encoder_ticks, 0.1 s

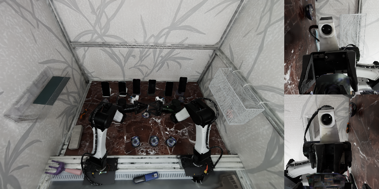R joints 20 120 43 77 -61 93, 343 -22 123, 15 99 0, -5 1 -100, 73. L joints -21 120 46 73 61 -89, 351 9 129, 14 -99 0, -1 -1 100, 19. Camera -122 76 854, 63 -5 -78, -4 -100 3
2276,3410,2535,2928,1349,3108,73,1809,3408,2574,2882,2736,1033,19

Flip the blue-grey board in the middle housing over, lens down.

2294,3419,2539,2931,1365,3112,72,1812,3426,2565,2899,2746,1035,7
